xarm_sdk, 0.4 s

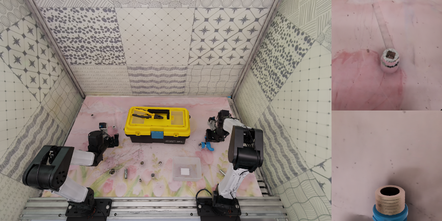R 348 -318 22, 18 24 -95, 4 -97 -24, 18. L 367 282 44, 85 -1 -53, 1 -100 3, 92. Camera -140 -52 873, 65 -1 -76, 0 -100 0
right.set_servo_cartesian([348.0, -318.4, 22.1, -166.1, -10.6, -0.5])
right.set_gripper_position(165)
left.set_servo_cartesian([366.7, 282.1, 43.8, 176.8, -57.7, 3.0])
left.set_gripper_position(850)

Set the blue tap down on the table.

right.set_servo_cartesian([350.1, -316.5, 21.8, -164.8, -12.1, -1.3])
right.set_gripper_position(0)
left.set_servo_cartesian([366.8, 282.1, 43.9, 176.8, -57.7, 3.0])
